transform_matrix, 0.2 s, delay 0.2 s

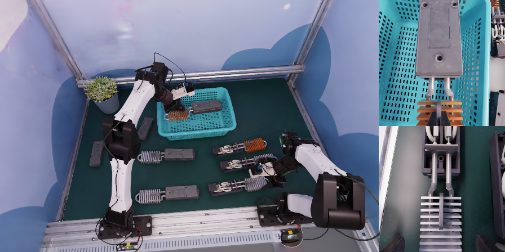R 133 -235 60, -5 52 -85, 99 11 1, 74. L 430 59 177, 4 -59 -81, -99 -15 6, 4. Camera -193 48 936, 57 -1 -82, -7 -100 -3
right matrix: -0.096 0.994 -0.049 0.133 0.846 0.107 0.523 -0.235 0.525 0.009 -0.851 0.060; gripper: 0.074
left matrix: 0.155 -0.987 0.039 0.430 -0.793 -0.148 -0.591 0.059 0.589 0.061 -0.805 0.177; gripper: 0.004

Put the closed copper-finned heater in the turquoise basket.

right matrix: -0.095 0.994 -0.050 0.133 0.846 0.107 0.523 -0.235 0.525 0.008 -0.851 0.060; gripper: 0.075
left matrix: 0.135 -0.985 0.105 0.471 -0.754 -0.171 -0.634 0.058 0.643 0.006 -0.766 0.192; gripper: 0.000
